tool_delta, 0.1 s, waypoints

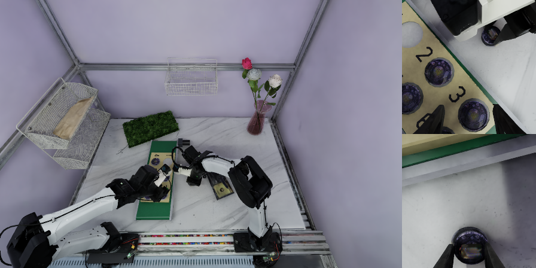R -43 872 405, -27 96 5, 24 1 97, 35. L -175 796 337, 36 83 42, 75 1 -67, 57. Camera 897, 0 77 63, 100 0 0

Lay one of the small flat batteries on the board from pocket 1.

R511500462499501500517 L500500500499499500501
